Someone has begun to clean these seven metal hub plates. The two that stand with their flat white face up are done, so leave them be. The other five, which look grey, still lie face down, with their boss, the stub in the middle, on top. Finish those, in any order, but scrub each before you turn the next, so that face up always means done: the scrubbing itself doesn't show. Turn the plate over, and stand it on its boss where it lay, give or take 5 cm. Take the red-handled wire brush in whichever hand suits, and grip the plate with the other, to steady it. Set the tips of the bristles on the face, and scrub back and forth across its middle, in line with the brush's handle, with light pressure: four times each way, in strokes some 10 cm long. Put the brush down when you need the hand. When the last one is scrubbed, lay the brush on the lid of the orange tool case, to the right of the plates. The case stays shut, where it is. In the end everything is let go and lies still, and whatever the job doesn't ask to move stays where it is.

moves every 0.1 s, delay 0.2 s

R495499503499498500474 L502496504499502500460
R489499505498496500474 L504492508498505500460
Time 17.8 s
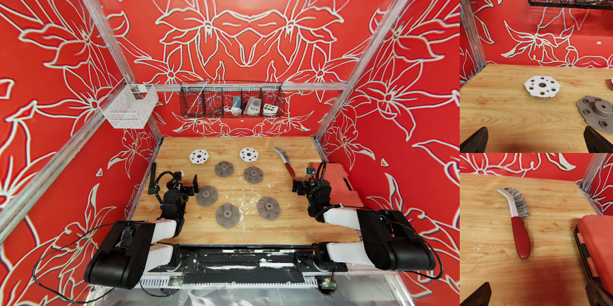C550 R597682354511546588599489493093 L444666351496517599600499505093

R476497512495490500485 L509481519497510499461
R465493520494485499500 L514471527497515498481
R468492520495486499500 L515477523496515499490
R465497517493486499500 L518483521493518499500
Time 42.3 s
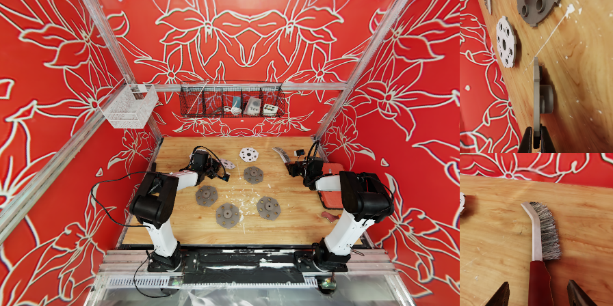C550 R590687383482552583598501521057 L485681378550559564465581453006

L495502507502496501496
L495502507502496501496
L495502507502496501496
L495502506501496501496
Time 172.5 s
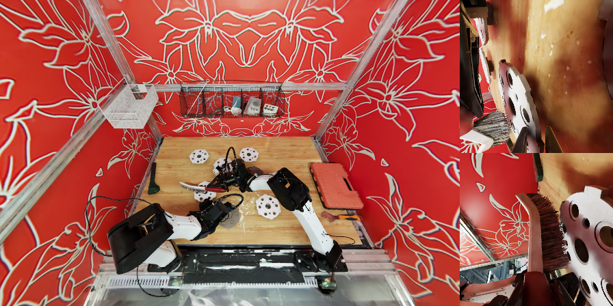C550 R471680339406514468518598491030 L467694329481556581511583445014

R502512500496502496490
R502512500496501496490
R502512500496501496490
R502512500496501496490
R502511500495502496490
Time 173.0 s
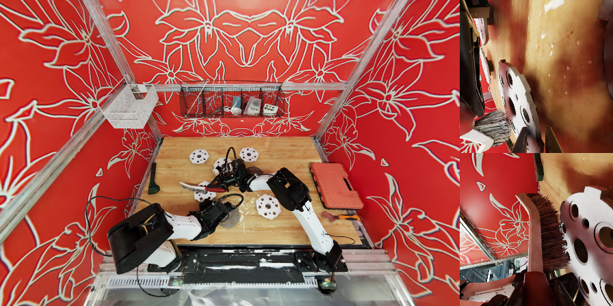C550 R471680339406514467518598491030 L467694329481556581511583445014

R513506497495502496490
R523501495496502496490
R536501493496501496490
R544500491495501496490
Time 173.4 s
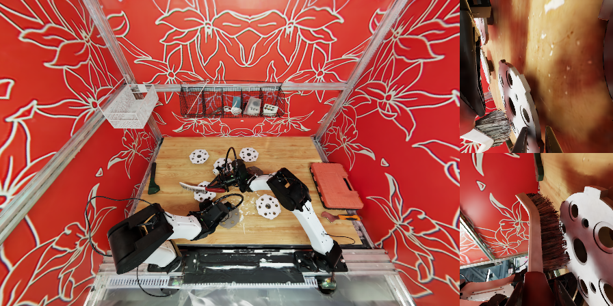C550 R472680339406514468517598492030 L467694329481556581511583445014

R547499490495500498490
R547498487496499498490
R546498486496498498490
R545497485497498499490
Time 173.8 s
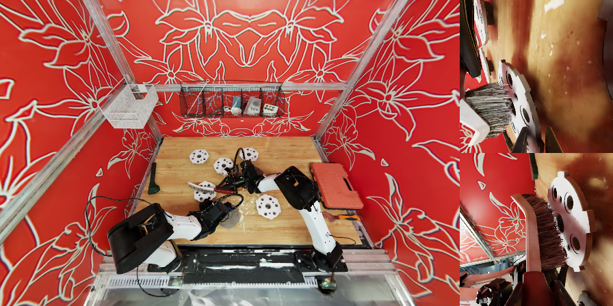C550 R484681338406515470519598491030 L467694329481556581511583445014

R525498489496498498490
R505497493496499499490
R487497496496499498490
R481497499496500498490
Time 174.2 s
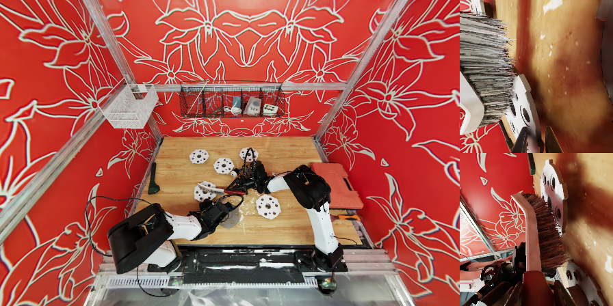C550 R495681336406515470519598491030 L467694330481556581510583445014

R475498500497500498490
R472498499
R471499499
R471499499
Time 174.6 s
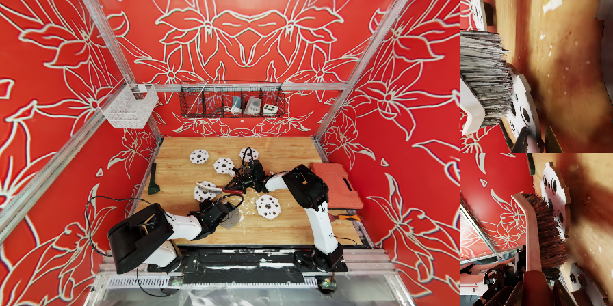C550 R492680337406515469519597488030 L467694329481556581510583445014

R471499500
R471499500
R471498501
R471499501
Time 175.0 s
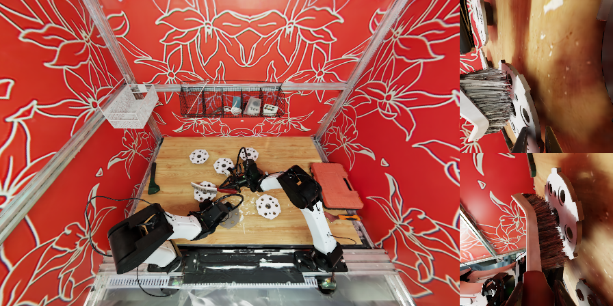C550 R485680338406515468520597488030 L467694329481556581510583445014

R470499501
R471499501
R472499500
R472499499
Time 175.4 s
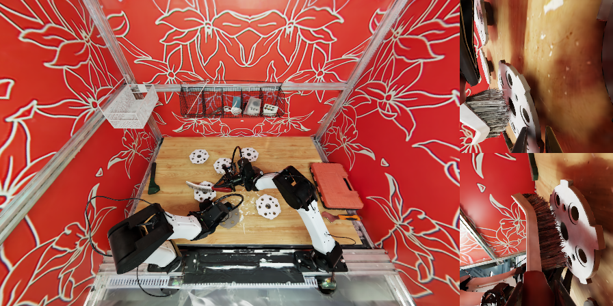C550 R478680340406515468520597488030 L467694329481556581511583445014

R492500494
R512500489
R529500485
R539498483497499499490
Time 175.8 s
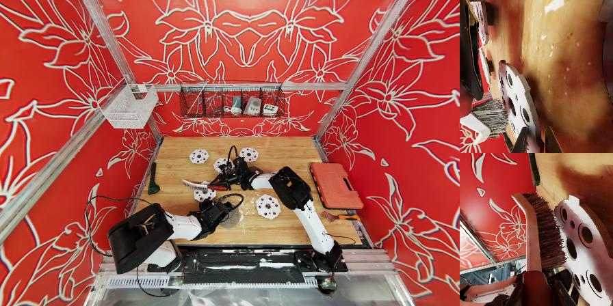C550 R474680342406515470519598490030 L468694330481556581511583445014

R544498484496498499490
R546498485496498499490
R546498484496497499490
R545497484496498498490
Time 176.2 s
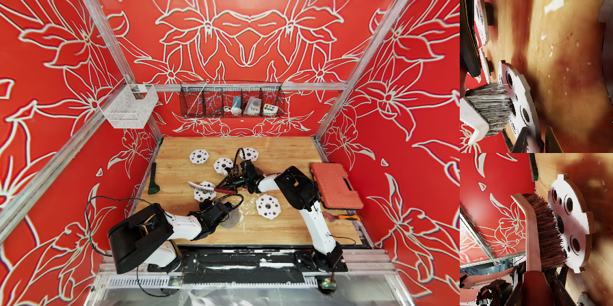C550 R484681338406515471519598491030 L468694329481556581511583445014

R525498489495498498490
R506497493495498498490
R488497495496498498490
R482497498496499499490
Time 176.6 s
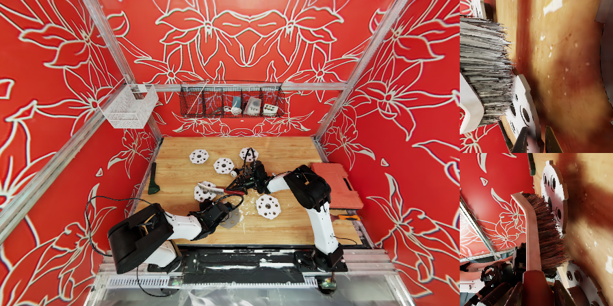C550 R495681336406515470519598491030 L468694329482556581510583445014

R477498499497499499490
R472499499
R470498499
R470498499
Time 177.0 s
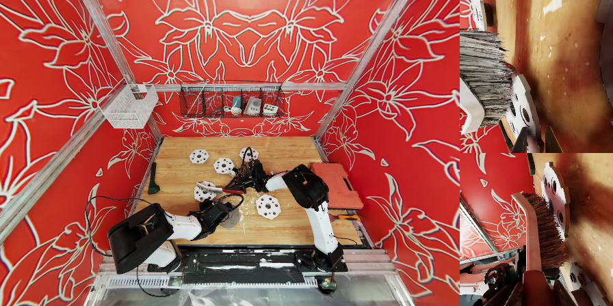C550 R493680338406515468519597488030 L468695329482556581510583445014

R470499499
R471498500
R472498501
R471498501
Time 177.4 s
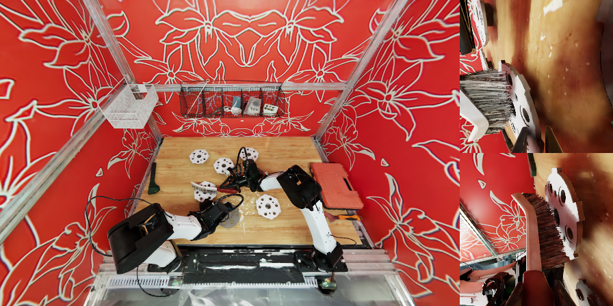C550 R485680338407515467519597488030 L468694329482556581510583445014

R472498500
R474499499
R478499498
R483499497
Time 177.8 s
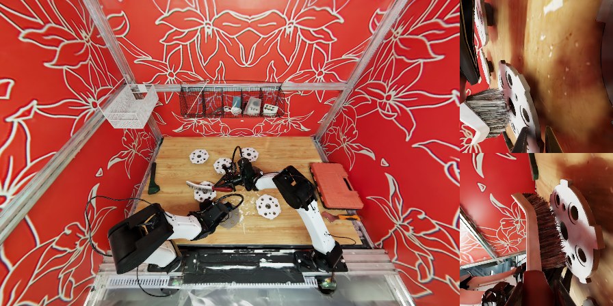C550 R479680340406515468519597488030 L468694329482556581511583445014

R484499496
R484499495
R483499495
R483499495
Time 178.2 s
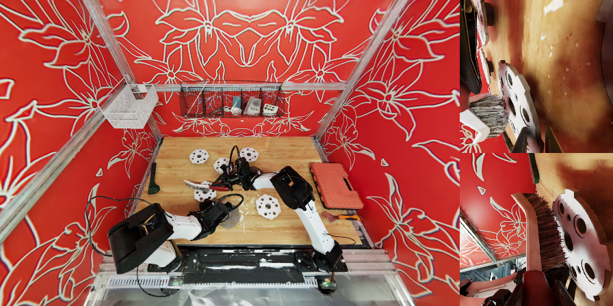C550 R476680341406515469520597488030 L468694329482556581511583445014

R484499494
R486499493
R489499492
R491500492
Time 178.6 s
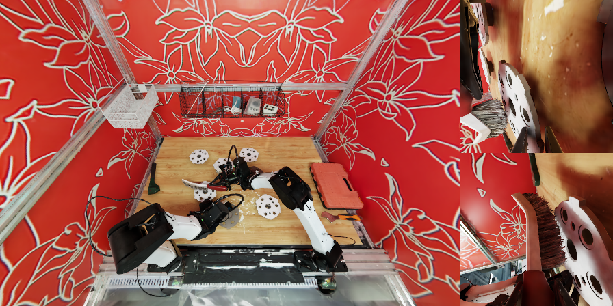C550 R473680342406515469520597488030 L468694330482556581511583445014

R491499492
R491499492
R491499492
R492500493
R493500493
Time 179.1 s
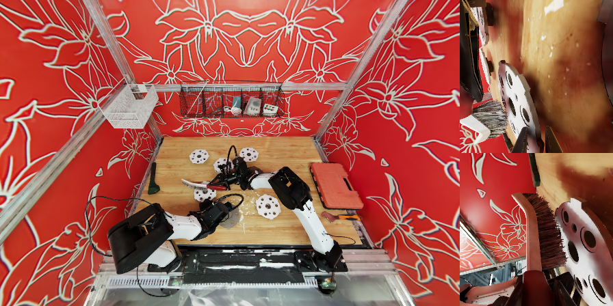C550 R472680342406516469520597488030 L468694330482556581511583445014

R494500493
R494500493
R508501490
R522502487
R535502484
R544500483497498498490
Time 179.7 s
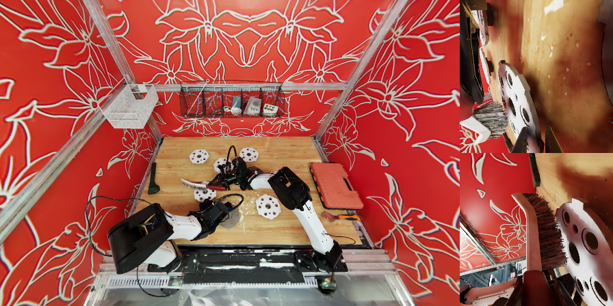C550 R472680342406515470519598489030 L468694330482556581511583445014

R548499485496498498490
R550499486495498498490
R550499486495498499490
R549498486495498499490
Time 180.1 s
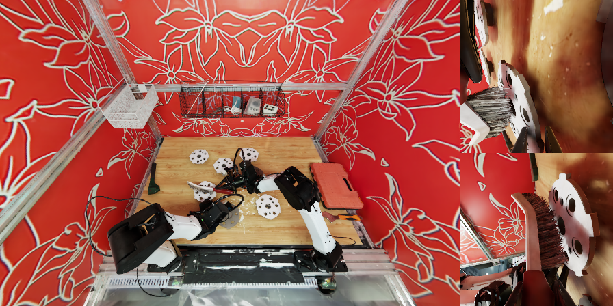C550 R483681338406516471519598492030 L468694329482556581511583445014

R527499490495498499490
R506498494495498498490
R489498497496498498490
R482498501496499498490
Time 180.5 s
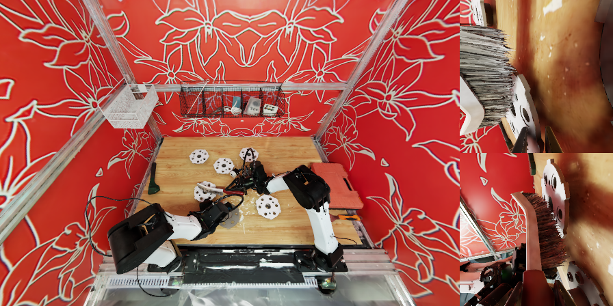C550 R494681336406515470518598491030 L468694329482556581510583445014

R476500501497500499490
R472500501
R471500501
R471500502
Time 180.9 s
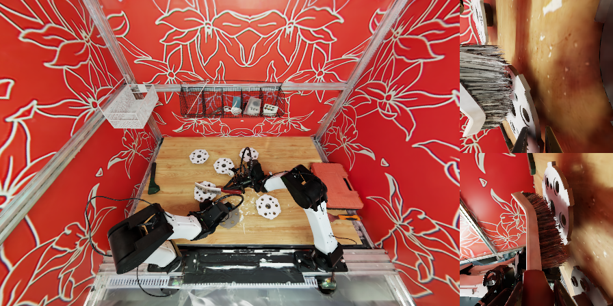C550 R491680337406515468519597489030 L468695329482556581510583445014

R471499503
R472499503
R471499503
R471500503
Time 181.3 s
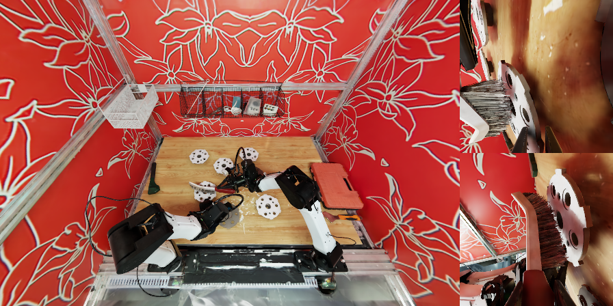C550 R483680339406515468519597489030 L468694329482556581510583445014

R472500503
R472500503
R494500498
R516501494
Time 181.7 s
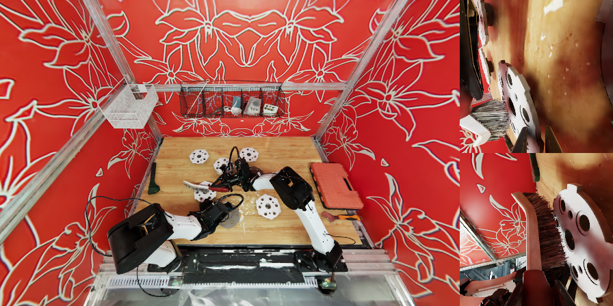C550 R475680340406515468519597489030 L468694329482556581511583445014

R534501489
R543499487497500498490
R548499488496499498490
R550499489496498498490
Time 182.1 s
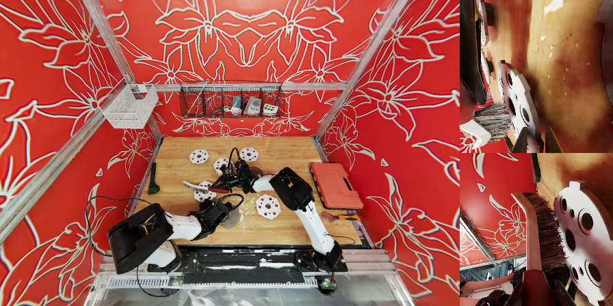C550 R476681338406515470518598492030 L468694329482556581511583445014

R550499488496498498490
R549499487496498498490
R528499490495498498490
R506499494495498499490
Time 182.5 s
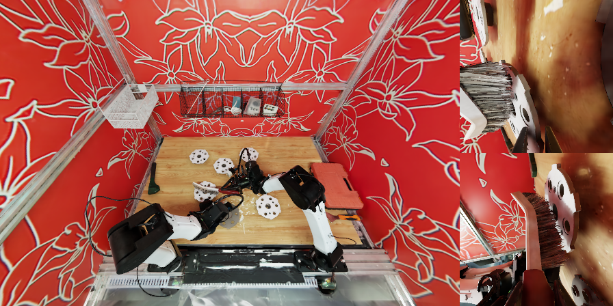C550 R490681336406515470518598492030 L468694329482556581511583445014

R489498497495499499490
R482498501496500498490
R476499501497500498490
R471500501
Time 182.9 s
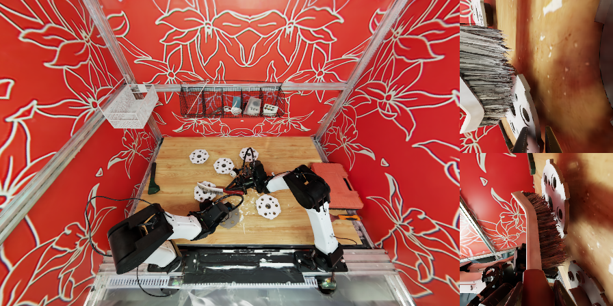C550 R494680336406515469519598490030 L468694329482556581510583445014

R471500501
R471500502
R472499503
R472499503
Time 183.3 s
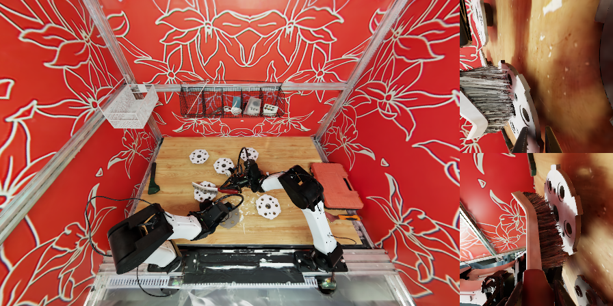C550 R486680338406515468520597489030 L468694329482556581510583445014

R472500503
R471500503
R472501503
R472500502
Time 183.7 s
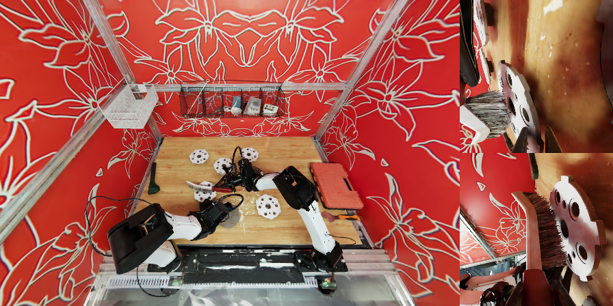C550 R479680339406515468520597489030 L468694329482556581511583445014

R480487500
R488476499
R494468498
R496468498
